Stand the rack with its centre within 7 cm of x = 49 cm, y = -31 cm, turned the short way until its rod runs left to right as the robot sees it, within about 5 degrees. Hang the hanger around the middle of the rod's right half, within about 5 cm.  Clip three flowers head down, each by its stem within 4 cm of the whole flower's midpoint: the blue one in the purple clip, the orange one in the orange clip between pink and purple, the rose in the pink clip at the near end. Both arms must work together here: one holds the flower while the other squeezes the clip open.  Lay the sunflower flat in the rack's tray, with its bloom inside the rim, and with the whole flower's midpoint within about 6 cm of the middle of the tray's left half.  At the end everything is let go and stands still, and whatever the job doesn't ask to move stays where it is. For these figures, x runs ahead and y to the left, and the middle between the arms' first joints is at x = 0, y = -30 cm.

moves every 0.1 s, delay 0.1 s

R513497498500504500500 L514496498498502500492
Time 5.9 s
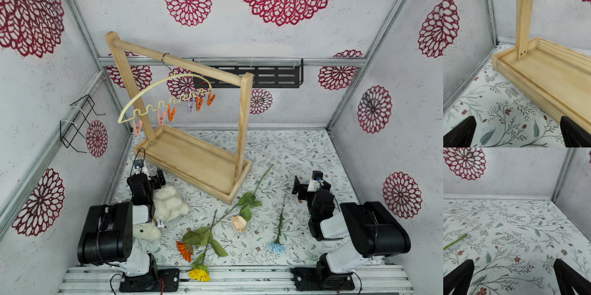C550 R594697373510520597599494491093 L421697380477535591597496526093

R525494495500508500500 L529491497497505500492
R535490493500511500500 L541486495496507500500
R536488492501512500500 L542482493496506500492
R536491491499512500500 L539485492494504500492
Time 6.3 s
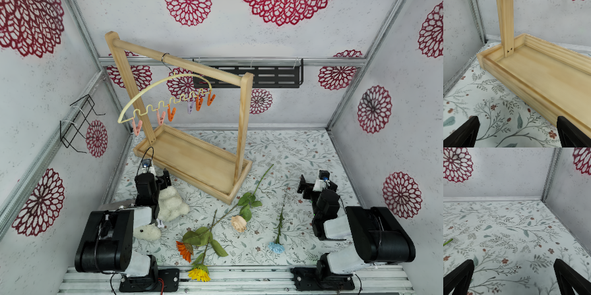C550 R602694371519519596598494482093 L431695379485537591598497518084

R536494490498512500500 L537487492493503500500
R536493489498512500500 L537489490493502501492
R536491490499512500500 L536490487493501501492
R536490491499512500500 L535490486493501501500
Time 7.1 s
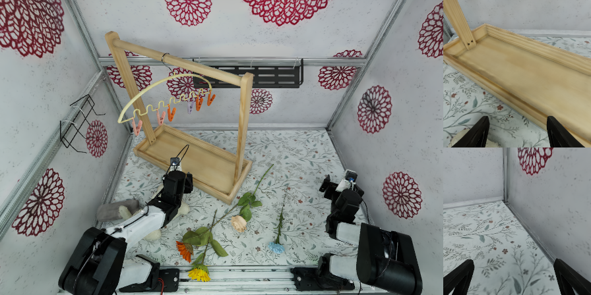C550 R626689364544520587590494456093 L460690371497549587600501503064

R512493499500504499500 L532490482494498502493
R504494501 L532490482494498502500
R502493502 L531493481494498502493
R502492502 L530497481493498503493
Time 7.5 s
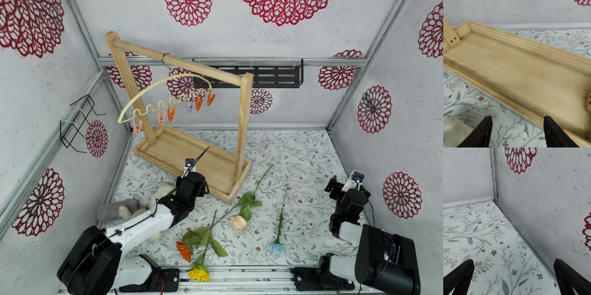C550 R630689363549521585587494451093 L475687366501553585600502497056

R502492502 L530500480493498504500
R502492502 L530500480493498504493
R502493501 L530499481493498504493
R502496500 L530499481493498504500
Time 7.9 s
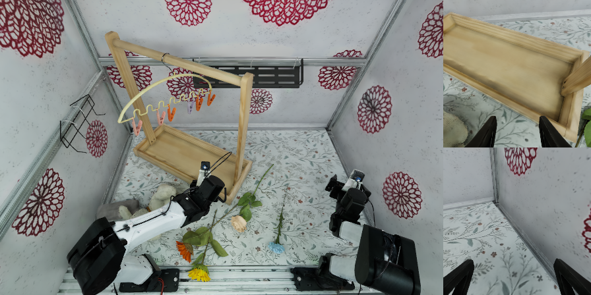C550 R631688363549521585587494451093 L488687359504559580600503493046

R501498500 L529499480494498504492
L529500479494498504492
L529501479494498504500
L529501481494498505493
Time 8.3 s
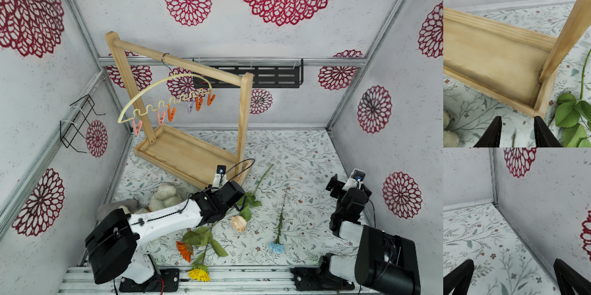C550 R631687364549520585587494451093 L502688353505565576599504489037

L529502481494499505493
L529503481494499505500
L529504480493499505493
L530505480493500505493
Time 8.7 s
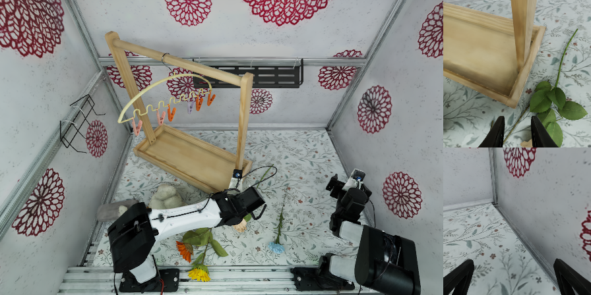C550 R631687364549520585587494451093 L515689347506570571599505486029

L530506480492500505500
L531509479492501505500
L532510479491502505500
L532512479490502505500
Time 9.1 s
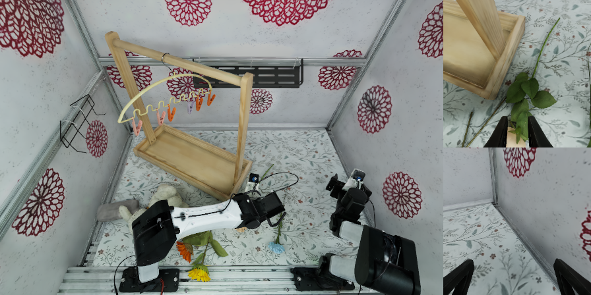C550 R631687364549520585587494451093 L528690341507574566598506484024

L531514480490503505500
L531515481489503505500
L531517481489504505500
L532520483489504505500
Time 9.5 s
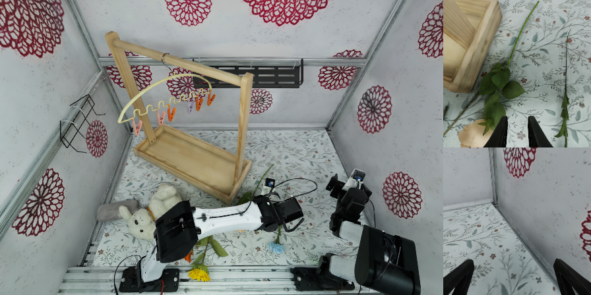C550 R631687364549520585587494451093 L541694337509580560598505479024

L531522485488505505500
L528523487489505505500
L517518489491504505500
L511517492492504505500
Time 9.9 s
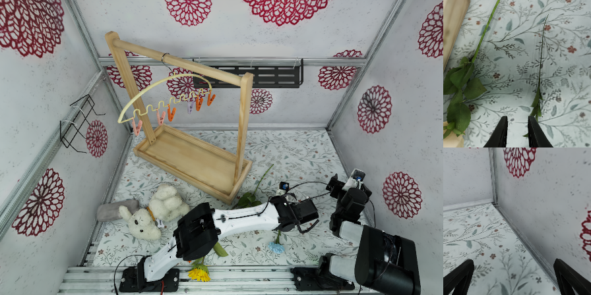C550 R631687364549520585587494451093 L554700334512585551597502475024

L509515494492504505500
L510515496493505504500
L508516497494504504500
L505515497494504504500
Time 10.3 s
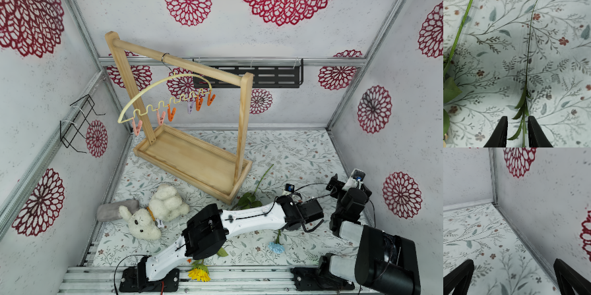C550 R631687364549520585587494451093 L560704332513588545596500471024

L504512499495503504500
L502510500496503504500
L501509501497502504500
L500509502497502504500
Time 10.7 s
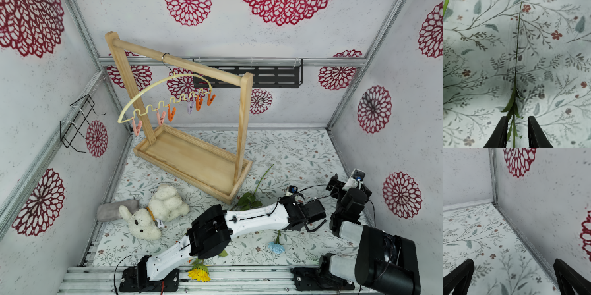C550 R631687364549520585587494451093 L563706332515590542595498469024

L500510502497502504500
L497509502497501504500
L494507503498501505500
L493505503498500505500
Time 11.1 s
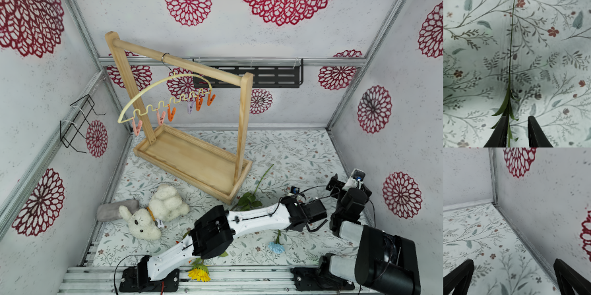C550 R631687364549520585587494451093 L565708331516591539594498467024

L493503503499500504500
L492504503499500504500
L492505503499500504500
L492505503499500504500
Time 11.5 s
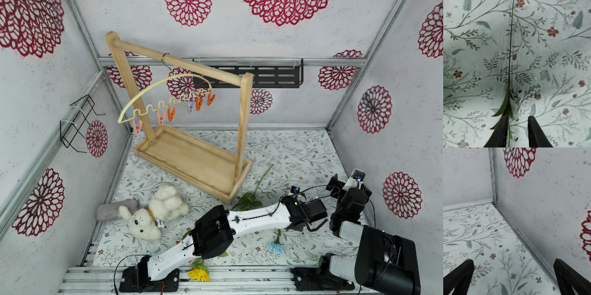C550 R631687364549520585587494451093 L565708332516591539594498467024

L494504501499500503500
L497503500
hold
hold
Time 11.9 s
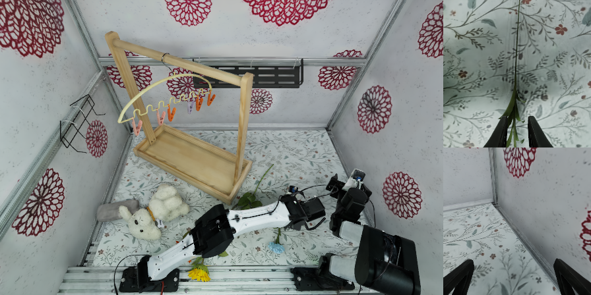C550 R631687364549520585587494451093 L563709332513591538594501467024

L502499499
L502498500
L502498500
L502499500
hold
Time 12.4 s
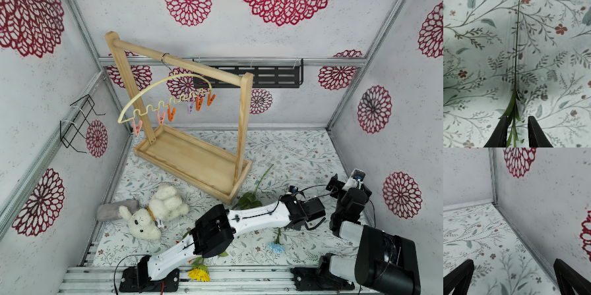C550 R631687364549520585587494451093 L563709332513592538594500467024

hold
L501508506500501500500
L501517512500502500500
L501524518500503501500
L500529522500503501500
L500528519500503501500
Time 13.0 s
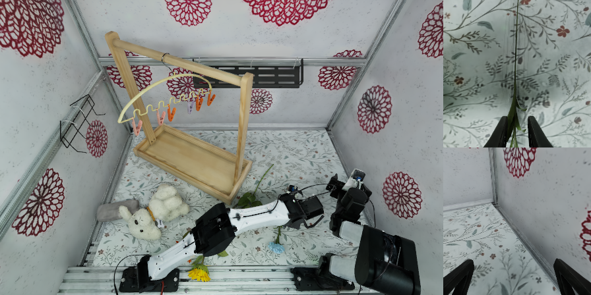C550 R631687364549520585587494451093 L564713335514592538594500465024

L501525513
L503519508
L504517506
L502513504
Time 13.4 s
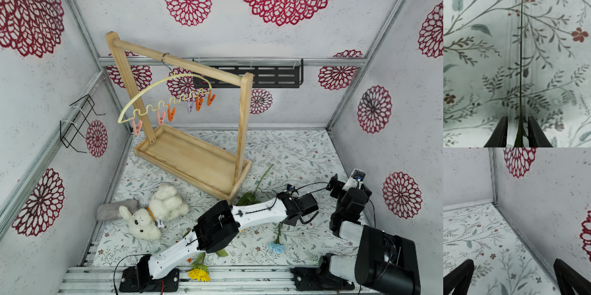C550 R631687364549520585587494451093 L564719340514592538593501464024

L500509504
L499506503500500500477
L499504502500500500477
L498504502500500500493
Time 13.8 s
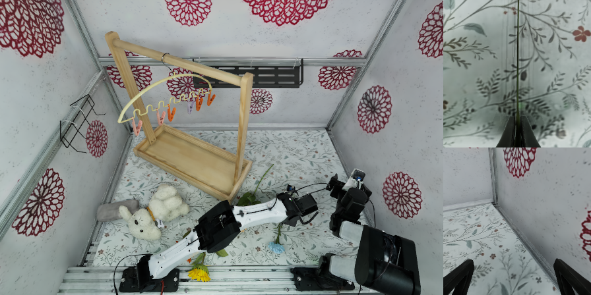C550 R631687364549520585587494451093 L565721340514592537593501463005

L498504502
L497504502
L497503501
L497487501
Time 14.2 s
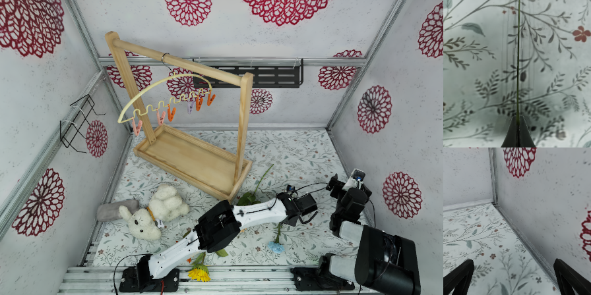C550 R631687364549520585587494451093 L565722340515592537593500463001

L498471501
L498455501
L500443502
L498458501
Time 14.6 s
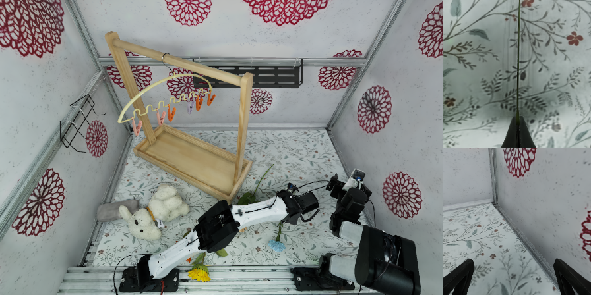C550 R631687364549520585587494451093 L565715341515592537593500463001

L494478499
L490495497499500504500
L492497498499500504500
L496496499
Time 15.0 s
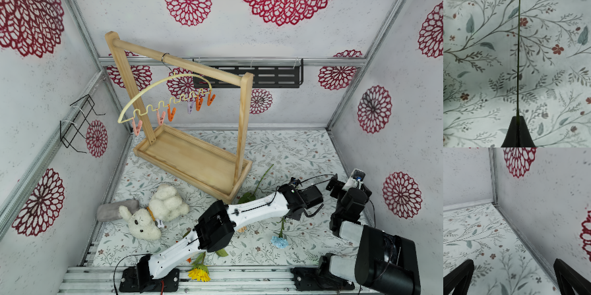C550 R631687364549520585587494451093 L565708341515592537593500463001

L497495499
L499495500
L501496501
L501497501
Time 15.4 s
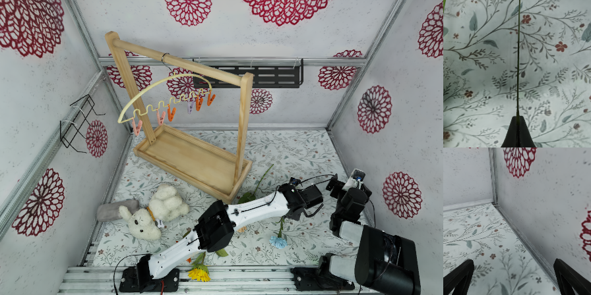C550 R631687364549520585587494451093 L564708340514592536593501463001

L502498501
hold
hold
R489503501496499504491 L489491497500500501500
R477506502493499508491 L478481494500501502500
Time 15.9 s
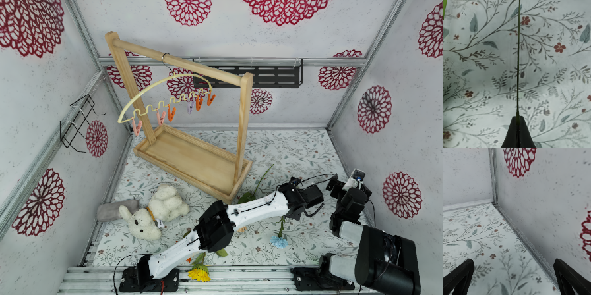C550 R631687364549520585587494451091 L565707340514592537593501463001

R469508503490499511495 L468470491499502504500
R469514501487501513490 L468452492500503500500
R472523497484502514490 L469441493501503497500
R472527495482503514494 L465444491501504497500
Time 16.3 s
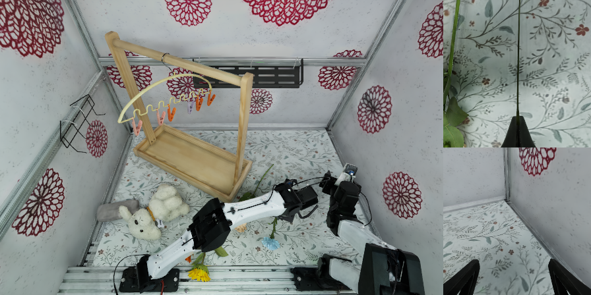C550 R620684367542528586590498456078 L555705338507594534592507461001

R472527494482503514490 L463453490500504498500
R472524494483503514490 L461461490500504499500
R472522494483504513495 L461464490500504499500
R472522493483504513490 L461465491500505498500
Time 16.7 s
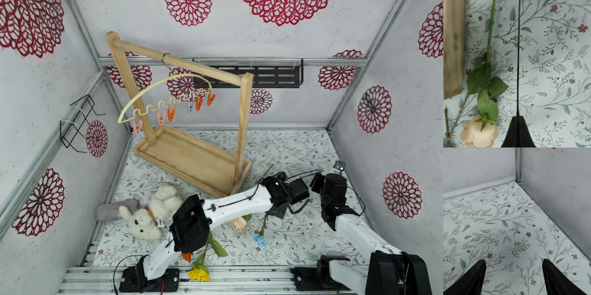C550 R608688368535544583591505459066 L544692337508593535591508459001

R472523494483503513490 L461464491500505496500
R473524493482503512495 L460464491500505495500
R472524493482503512490 L460466492501505494500
R470522493483503512490 L460469492501505494500
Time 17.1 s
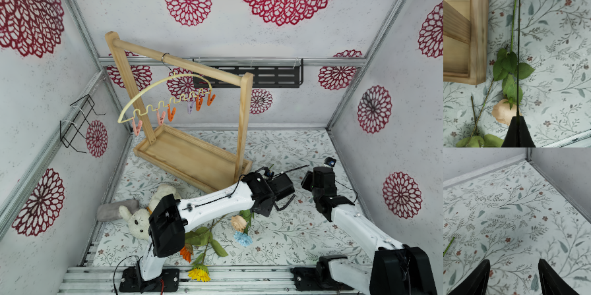C550 R598691369528558576591511459054 L531684335508593536589509456001

R470522493483503512495 L461471493502505493500
R469522493483502512490 L462472494502505493500
R468521494483501512490 L463473495503505492500
R467521494483501512495 L463474495503505492500
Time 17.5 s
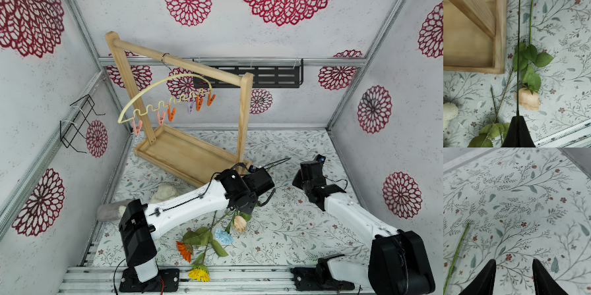C550 R587694370520570568589516458040 L517676335511592537588508454001

R467520494483501513493 L462477495503505491500
R467520493483500513493 L462478496504505491500
R467520492483500512500 L463478497504505491500
R466520492483500512500 L464478498505505491500
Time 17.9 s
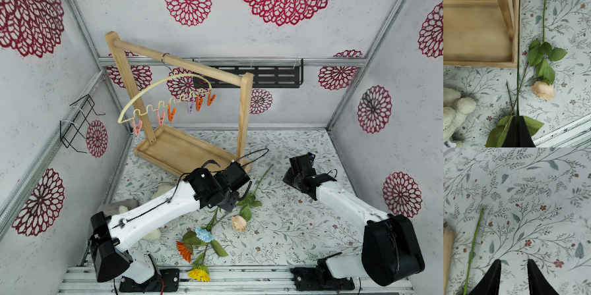C550 R576696371509580560587522457031 L502670335516590540588505453001

R465519493483500512500 L465480499506504491500
R465519493483500512500 L464482498506504491500
R465519493483500512500 L465482499506504491500
R465519492483499512500 L466482500507504491500
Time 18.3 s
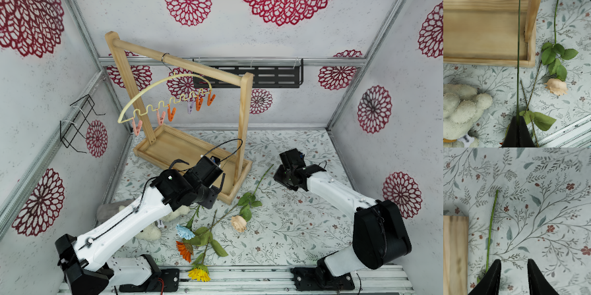C550 R565699372497587550585528455031 L488665337521587545589502454001

R465519491482499512500 L467482501508505491500
R465518491482499511500 L467483501508505491500
R465518491482499511500 L468482503509504491500
R465518491482499511500 L470482503510505492500
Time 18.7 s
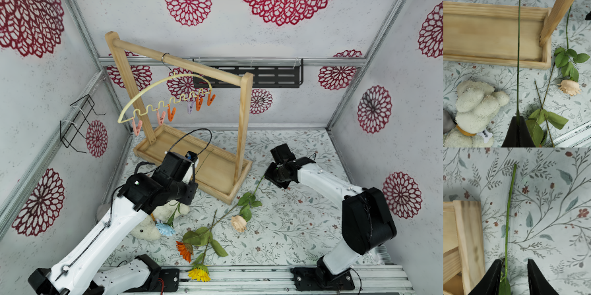C550 R553701373485591539582533454031 L472660339523583551591500458001

R477517490486500508500 L473482504511504492500
R488515489489500504500 L473482505511504493500
R497512488492500501500 L477481506511504493500
R500511490493500500500 L488484504510506494500
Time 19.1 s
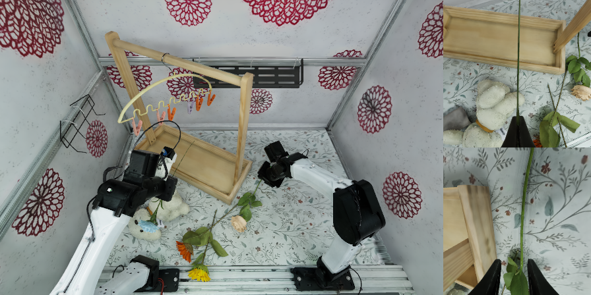C550 R546703373477592531579537452031 L458656342523578558593499464001

R501511491494500499500 L494484504511507495500
R501511492494500498500 L496483504511506495500
R502510493495500498500 L494483505511504495500
R501508495496500499500 L496484504511503496500
